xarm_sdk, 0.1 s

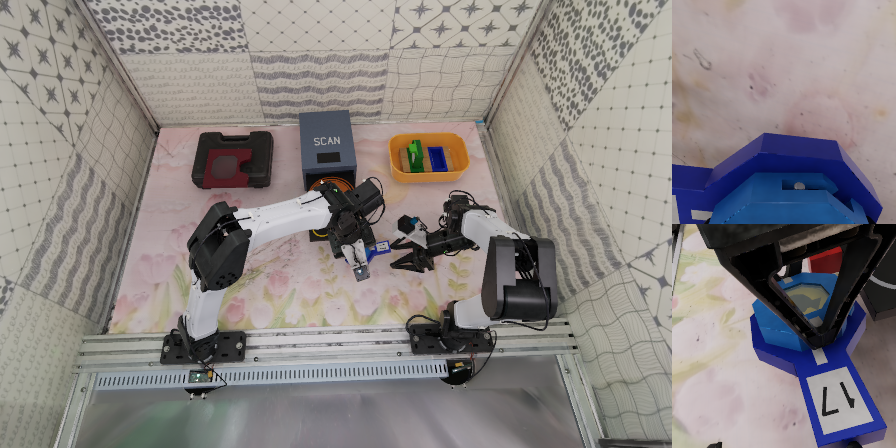R 191 -179 98, 0 84 -55, 97 -13 -19, 52. L 213 -82 91, -1 -26 -96, -21 94 -26, 62. Camera -187 -10 941, 49 -2 -87, -4 -100 0
right.set_servo_cartesian([190.6, -179.4, 97.8, -160.4, -54.4, 66.4])
right.set_gripper_position(489)
left.set_servo_cartesian([213.2, -82.2, 91.2, -165.1, -3.4, -168.5])
left.set_gripper_position(582)

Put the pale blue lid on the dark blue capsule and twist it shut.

right.set_servo_cartesian([194.6, -175.7, 113.2, -154.9, -52.1, 57.8])
left.set_servo_cartesian([230.0, -97.2, 125.5, -158.4, -3.1, -168.6])
left.set_gripper_position(484)
